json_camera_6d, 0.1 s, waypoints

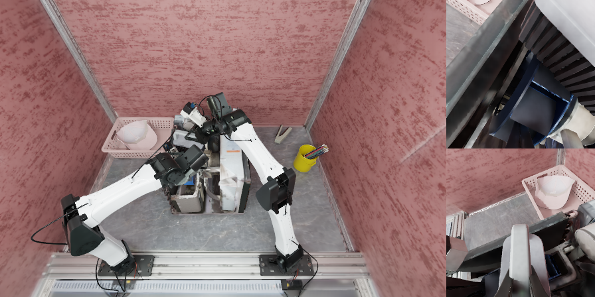R -134 -48 770, -83 24 51, 29 -59 75, 15. L -146 77 778, -9 -2 100, 85 -53 6, 0. Camera 885, 0 -62 -79
{"right": {"position": [-0.134, -0.048, 0.770], "rotation": [-0.477, -0.770, -0.424, 0.289, -0.593, 0.752], "gripper": 0.015}, "left": {"position": [-0.146, 0.077, 0.778], "rotation": [-0.527, -0.847, -0.069, 0.845, -0.531, 0.064], "gripper": 0.000}}

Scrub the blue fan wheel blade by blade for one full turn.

{"right": {"position": [-0.100, -0.036, 0.760], "rotation": [-0.495, -0.777, -0.389, 0.299, -0.573, 0.763], "gripper": 0.000}, "left": {"position": [-0.146, 0.076, 0.787], "rotation": [-0.531, -0.844, -0.081, 0.841, -0.536, 0.068], "gripper": 0.000}}
